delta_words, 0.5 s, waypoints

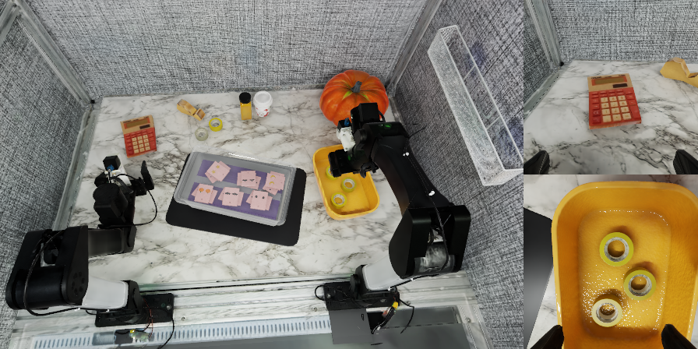R 242 754 429, -6 97 23, 98 1 20, 71. L -392 770 439, -20 21 96, 98 4 19, 93. Camera 889, 0 88 48, 100 0 0

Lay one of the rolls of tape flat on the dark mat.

R down 25 away 20 tipaway 0 close 7
